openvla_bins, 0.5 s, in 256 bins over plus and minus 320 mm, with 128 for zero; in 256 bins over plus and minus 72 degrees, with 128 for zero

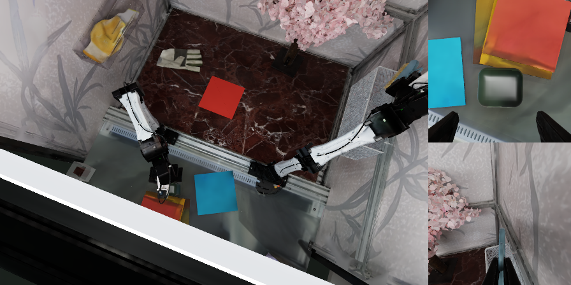R 629 -208 706, 55 -74 38, 82 55 -11, 3. L -199 172 986, 2 63 77, -100 2 1, 87. Camera 1176, 0 -21 -98

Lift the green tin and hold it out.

136 130 153 111 117 132 0 127 140 144 129 127 129 255
